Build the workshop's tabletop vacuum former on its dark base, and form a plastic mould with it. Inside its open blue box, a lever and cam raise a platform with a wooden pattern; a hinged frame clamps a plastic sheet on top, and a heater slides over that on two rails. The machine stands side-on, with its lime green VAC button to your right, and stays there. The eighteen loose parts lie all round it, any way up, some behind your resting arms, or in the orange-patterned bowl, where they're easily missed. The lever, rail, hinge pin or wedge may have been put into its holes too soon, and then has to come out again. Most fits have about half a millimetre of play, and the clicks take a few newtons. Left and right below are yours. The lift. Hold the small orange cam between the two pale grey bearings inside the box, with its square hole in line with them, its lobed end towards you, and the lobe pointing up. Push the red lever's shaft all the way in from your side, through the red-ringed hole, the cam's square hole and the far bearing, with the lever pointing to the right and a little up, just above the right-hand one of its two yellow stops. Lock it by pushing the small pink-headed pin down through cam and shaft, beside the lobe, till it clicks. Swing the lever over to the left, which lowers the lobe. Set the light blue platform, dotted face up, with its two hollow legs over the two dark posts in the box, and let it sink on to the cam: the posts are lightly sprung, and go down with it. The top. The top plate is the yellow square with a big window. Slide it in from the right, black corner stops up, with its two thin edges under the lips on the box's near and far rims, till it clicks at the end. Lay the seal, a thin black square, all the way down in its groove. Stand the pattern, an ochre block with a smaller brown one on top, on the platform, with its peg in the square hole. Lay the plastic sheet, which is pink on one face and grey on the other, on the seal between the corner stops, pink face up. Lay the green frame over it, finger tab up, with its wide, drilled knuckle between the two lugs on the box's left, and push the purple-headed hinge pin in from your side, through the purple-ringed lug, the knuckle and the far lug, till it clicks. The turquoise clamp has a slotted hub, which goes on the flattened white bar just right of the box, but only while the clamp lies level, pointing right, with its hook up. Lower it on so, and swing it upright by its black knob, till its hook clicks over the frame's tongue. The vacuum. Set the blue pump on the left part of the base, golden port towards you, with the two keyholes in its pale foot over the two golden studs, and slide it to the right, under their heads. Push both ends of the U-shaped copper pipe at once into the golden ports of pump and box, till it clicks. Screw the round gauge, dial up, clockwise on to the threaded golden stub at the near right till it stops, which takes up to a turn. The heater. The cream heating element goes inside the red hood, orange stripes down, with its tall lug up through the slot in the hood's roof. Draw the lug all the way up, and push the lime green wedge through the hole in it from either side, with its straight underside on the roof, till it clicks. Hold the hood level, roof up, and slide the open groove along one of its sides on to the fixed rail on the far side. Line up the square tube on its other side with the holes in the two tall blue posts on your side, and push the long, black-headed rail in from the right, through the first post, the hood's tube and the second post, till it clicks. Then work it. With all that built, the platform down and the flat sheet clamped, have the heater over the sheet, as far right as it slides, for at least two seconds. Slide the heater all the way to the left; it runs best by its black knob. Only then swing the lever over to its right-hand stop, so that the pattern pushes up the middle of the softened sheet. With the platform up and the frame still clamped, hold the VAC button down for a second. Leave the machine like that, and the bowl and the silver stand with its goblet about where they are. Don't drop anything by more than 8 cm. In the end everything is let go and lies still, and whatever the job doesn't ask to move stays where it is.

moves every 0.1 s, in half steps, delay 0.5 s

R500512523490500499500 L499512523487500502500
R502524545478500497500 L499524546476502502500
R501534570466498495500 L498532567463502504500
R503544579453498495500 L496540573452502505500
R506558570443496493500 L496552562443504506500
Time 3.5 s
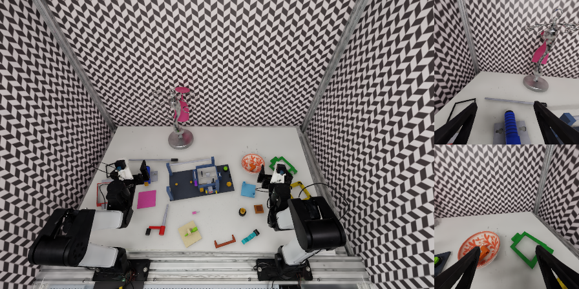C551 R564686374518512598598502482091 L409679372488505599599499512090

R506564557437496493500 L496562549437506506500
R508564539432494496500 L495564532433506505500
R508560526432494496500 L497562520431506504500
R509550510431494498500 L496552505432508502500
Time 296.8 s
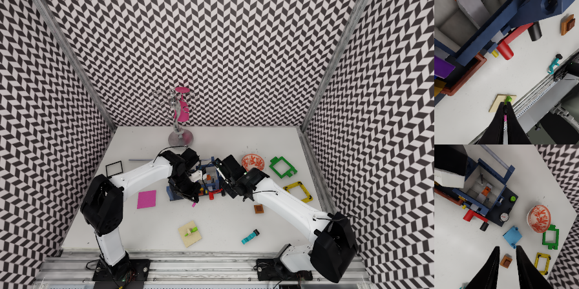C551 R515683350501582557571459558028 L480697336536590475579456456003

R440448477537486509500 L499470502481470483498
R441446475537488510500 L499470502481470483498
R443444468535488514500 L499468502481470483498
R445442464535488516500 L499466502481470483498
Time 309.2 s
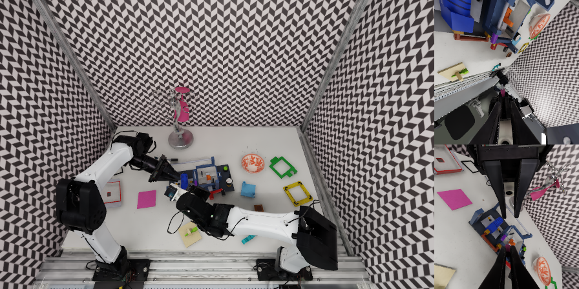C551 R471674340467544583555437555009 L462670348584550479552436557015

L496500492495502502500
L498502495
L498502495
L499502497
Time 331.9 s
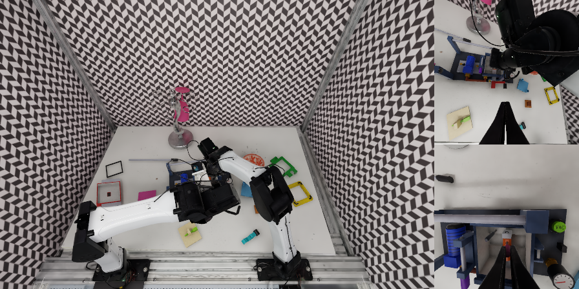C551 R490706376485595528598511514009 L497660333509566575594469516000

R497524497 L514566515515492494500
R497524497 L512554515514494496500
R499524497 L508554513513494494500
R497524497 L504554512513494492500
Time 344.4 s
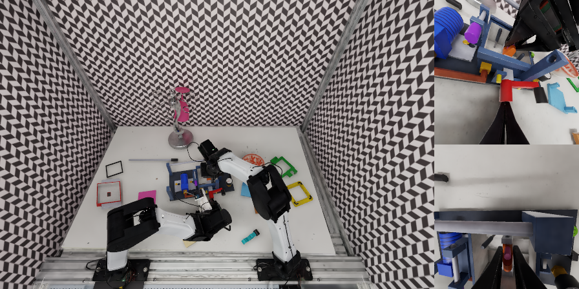C551 R489711376484595527598512513018 L495712343508551586590459516000

R511464487
R515448482
R515432480
R512432485
R508442490
R505454498
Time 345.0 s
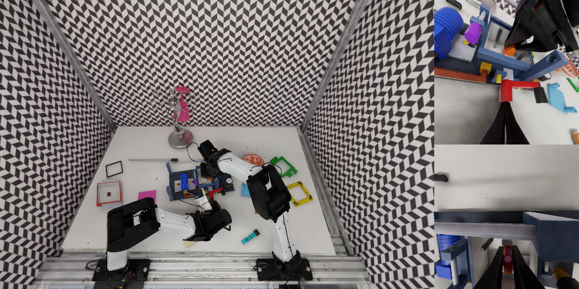C551 R489711376484595527598512513016 L495712343508551586590459516000

R503462499
R502462501
R499464504
R498470506
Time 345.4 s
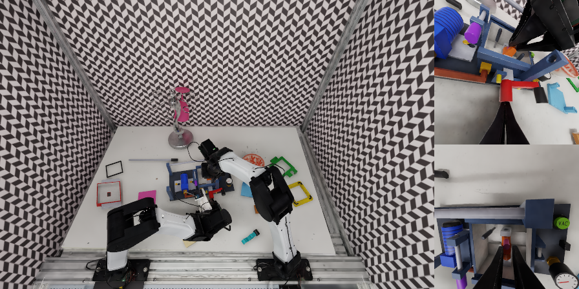C551 R490708374486596525598511513016 L495712343508551586590459516000

R499484504
hold
R503506499
R502506501
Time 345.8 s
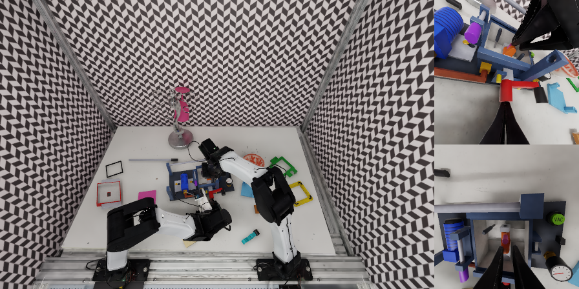C551 R491705373486596525599511513016 L495712343508551586590459516000

R500506500
R500506500
R500506500
R500506500
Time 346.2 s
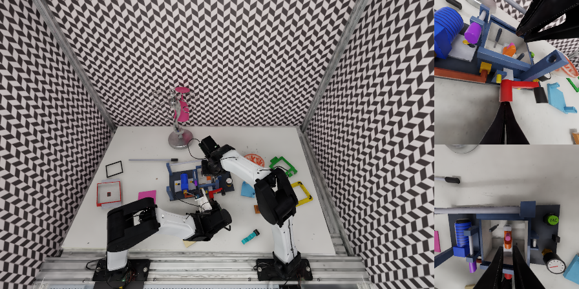C551 R491702374484595527598513513016 L495712343508551586590459516000

R500506500
R500506500
R500506500
R500504500 L504494482
R500506500 L510488465
R500504500 L511458462
R500504500 L514432460
R500504500 L511430462
R500504500 L501418466496508505500
R500504500 L489422469492510510500
L481422475488510515500
R500504500 L488446473488512515500
R500504500 L470466488483514526500
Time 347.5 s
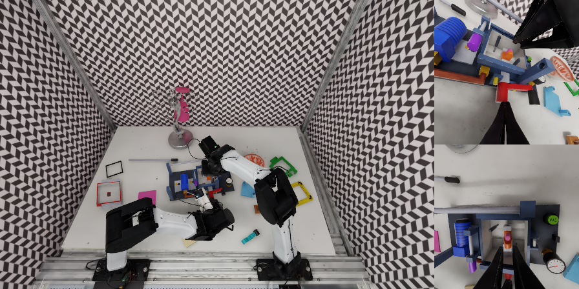C551 R491702374484595527598512513016 L496706343505549587588457519000

R500504500 L449486501475516536500
R500504500 L445492507472518539500
L447494507466522537500
L449502501462526538500
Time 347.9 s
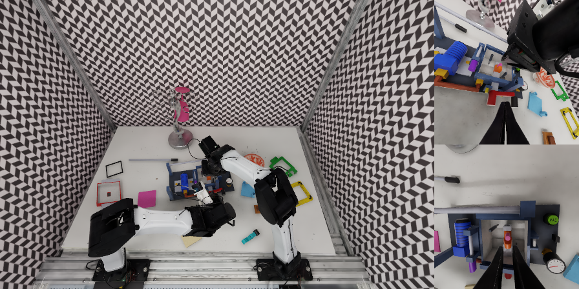C551 R491702374484595527598512513016 L496692344505548588587455520000

L458512492463528534500
L451516489460528531500
L450514487458530530500
L456510485459530526500
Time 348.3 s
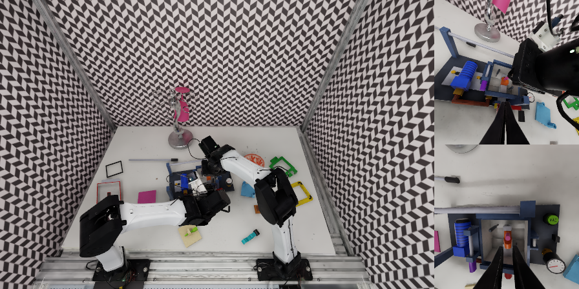C551 R491702374484595527598512513016 L487687351497552585591466524000

R502484494501500498507 L451504483458532524500
R506468489499500497507 L448504478456534523500
R506460487499500497505 L452504473457532519500
R511438474499500496511 L449502470456534517500
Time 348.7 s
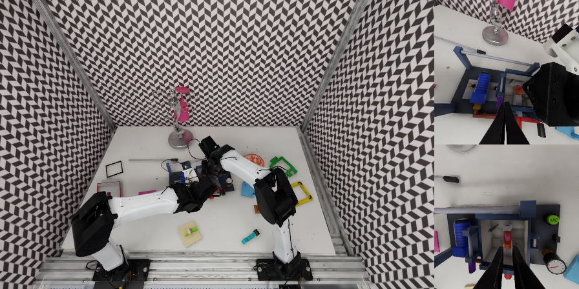C551 R491702373485595527598512513016 L477687357490561579596484525000

R517424462500498494510 L449504464455536514500
R519416456502498494505 L450502462456536512500
R530416443503500492500 L448498455455538508500
R540424431503500491500 L452496450454540505500
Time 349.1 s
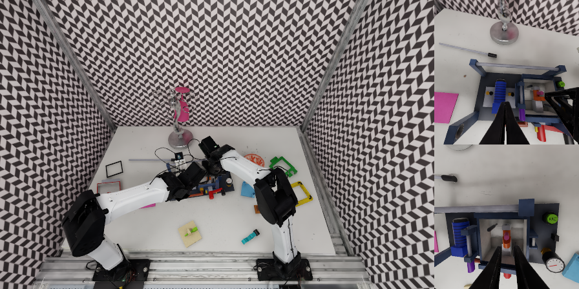C551 R491702373486595526599511513022 L465686363485570570598499522000

R547440425501500490500 L453494446455540502500
R555476419498500487500 L455490440456542498500
R556502422499500485500 L456490432456544493500
R554518428499502485500 L459488429456544491500
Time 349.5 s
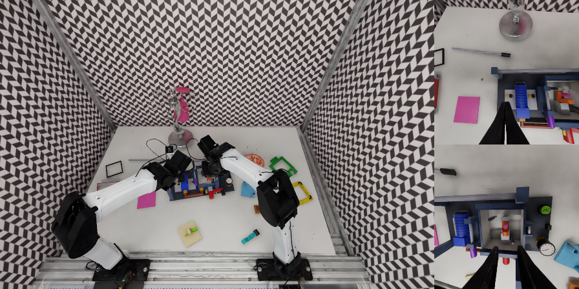C551 R493697369490597524599507513032 L451686365482579559598510516000

R542524445500502487500 L468484426460544486500
R531520466504502493500 L484484425465544484500
R519516481507500498500 L498486425469542481500
R513510487508500501500 L509486429473538480500
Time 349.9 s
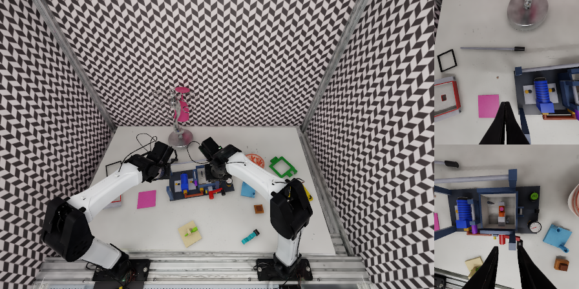C551 R499691359494597525599503514032 L437684364483586547599516505000

R506498494509500503500 L521490439479532482500
R502494501509500505500 L526490443481528481500
R501492504509500505500 L529488446483526482500
R502494507507500504500 L528486450486524480500
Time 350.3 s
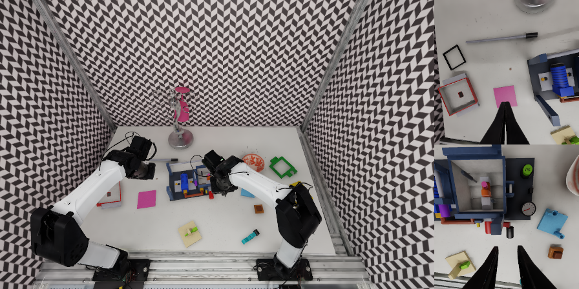C551 R506698349503598521599494514032 L425682360489592536599515493000

R502496505507500504500 L529486453488522481500
R504498506506500502500 L529486453489522482500
R505500504 L531484453489520482500
R505500504 L532484456489520482500
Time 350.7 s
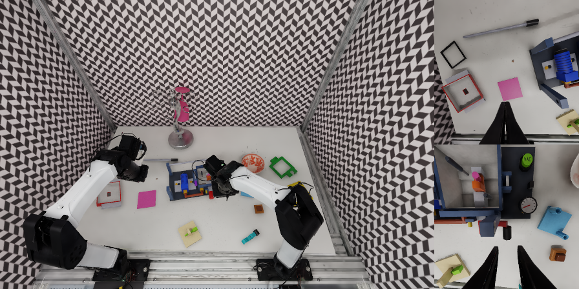C551 R507702348504598521599493514032 L420681357493595531598512484000

R508500503 L537488460491518482500
R508500501 L541490461491516482500
R506496500 L542492464491514482500
R506496500 L542492464493514483500
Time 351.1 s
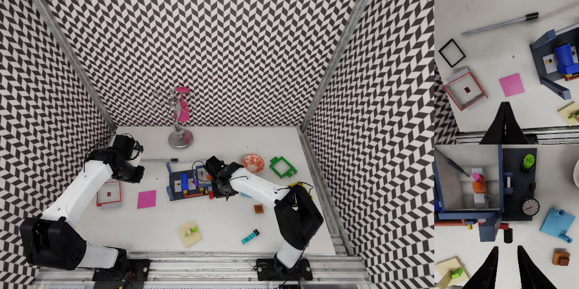C551 R506703349502597523599494514032 L418680355496596528598510480000

R507496498 L541492466493512483500
R507496498 L541492467493512483500
R507496498 L538494471494510485500
R504494499 L531500479493508489500
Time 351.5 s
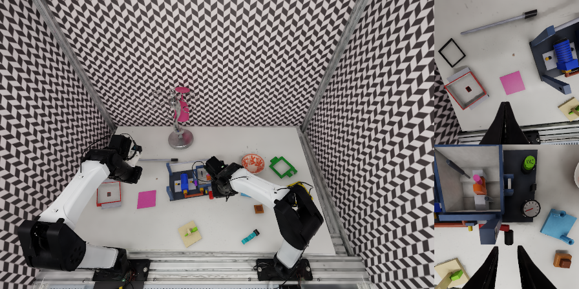C551 R506704349502597524599495514032 L417679353498596527597509478000

R504492501 L522504486494506492500
R502492501 L511506493497502497500
R502492501 L505504498
R502494501
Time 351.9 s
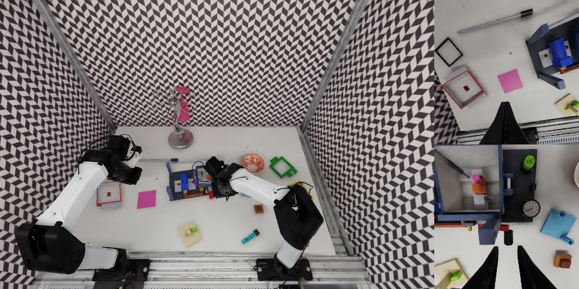C551 R506704349502597524599494514032 L418678351501596526597505476000

L500504500
L497504501
L496504501
L496504501
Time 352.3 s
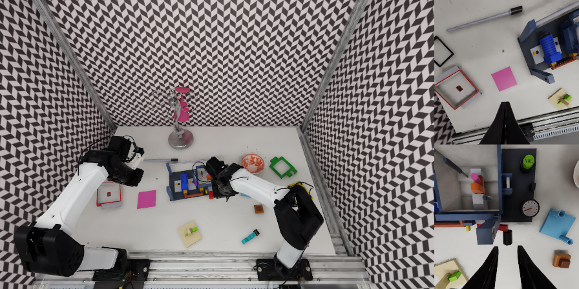C551 R507704349502597524599494514032 L421678349506597524596501473000

L497504501
L497502503
L497500503
L497500503
hold
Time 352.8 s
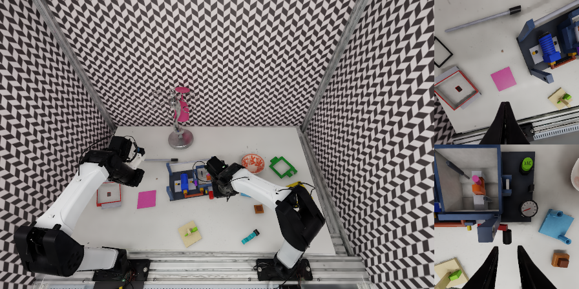C551 R507703349502597525599494514032 L422678349506597524596501473000

R499508502
R499516504
R498522506
R497526509
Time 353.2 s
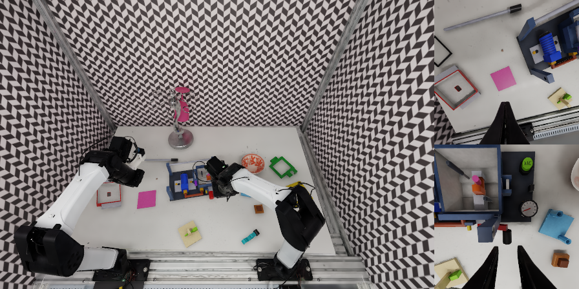C551 R507703349502597525599494514032 L422678349506597524596501473000

R494530511
R494534513
R494538513
R494540511
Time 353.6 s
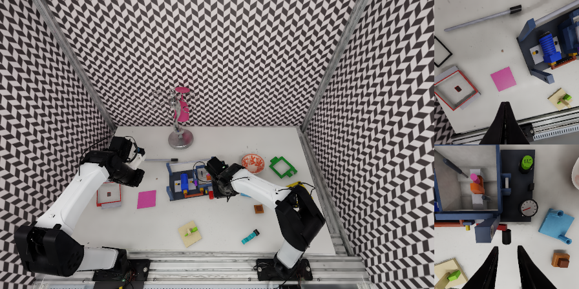C551 R507704349502597524599494514032 L422678349506597524596501473000

R495536509
R493532508
R493524508
R494520506
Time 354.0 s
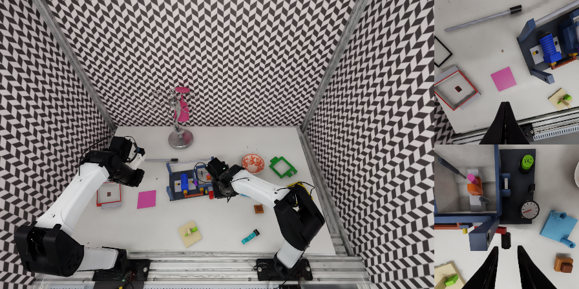C551 R507706350502597525599495514032 L422678349506597524596501473000

R497518503498500499495
R495518502496500499495
R497518501
R497516501
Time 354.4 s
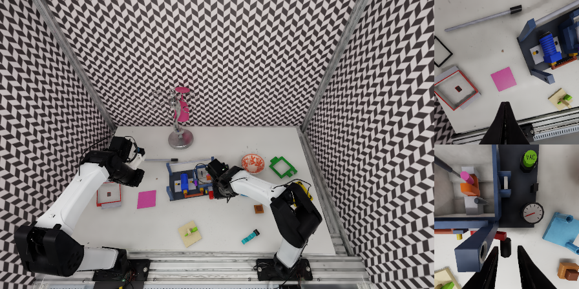C551 R507709351502597526599495514032 L422678349506597524596501473000

R497506503
R495500502
R496498501501500503493
R496498501501500503493
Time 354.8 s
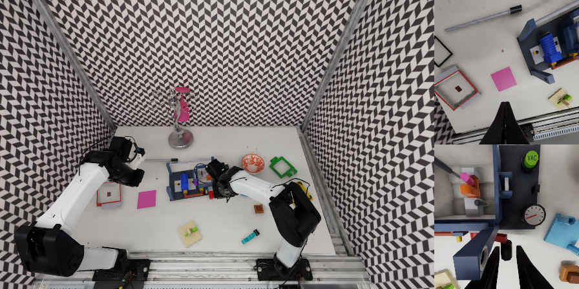C551 R507710351502597525599494514028 L422678349506597524596501473000

R496498501
hold
hold
hold
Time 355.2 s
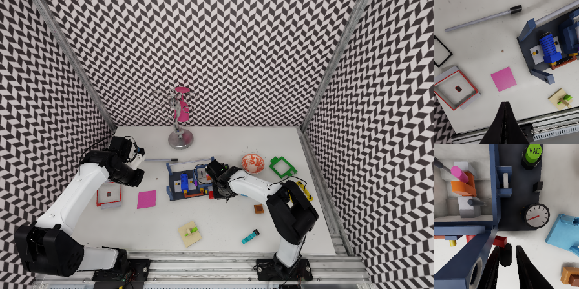C551 R507712351503597524599494514027 L422678349506597524596501473000

R501498498500500500494
R501498498500500500494
hold
hold
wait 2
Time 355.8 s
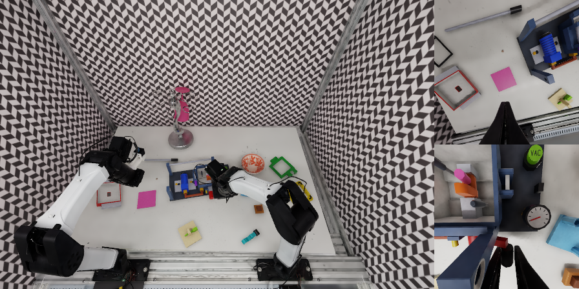C551 R507712352502597525599494514021 L422678349506597524596501473000

R503500499500500500492
R503500499500500500492
R501500498500500500493
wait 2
R496492499
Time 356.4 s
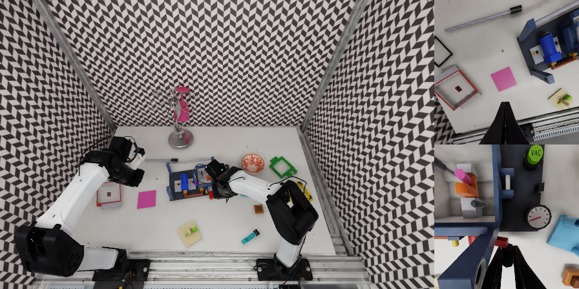C551 R507712352502597525599495514018 L422678349506597524596501473000

R493486496
R487476495
R480464495
R472456497
R466456495
R462460493
R460468493
R460476493
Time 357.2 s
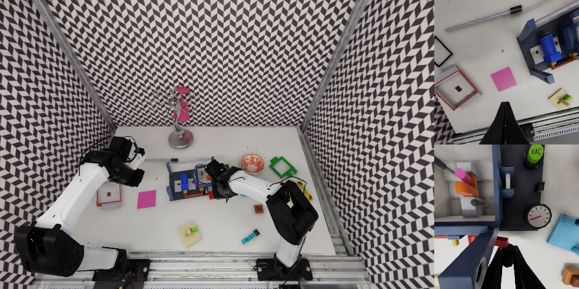C551 R506711351502597524599494514017 L422678349506597524596501473000

R462484493
R463490496
R461494495
R461498495
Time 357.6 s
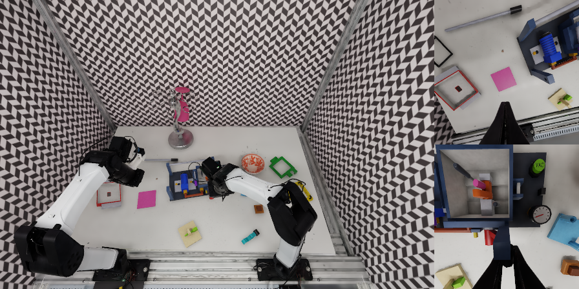C551 R501705351501597525599495515017 L422678349506597524596501473000

R466502495
R473502497
R477504499
R478506497
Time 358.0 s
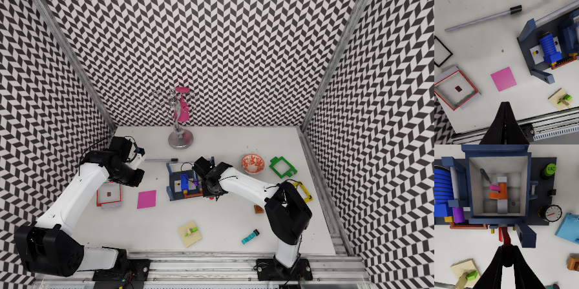C551 R495703349500597525599496515017 L422678349506597524596501473000

R476506496
R475508498
R480506497
R482506498
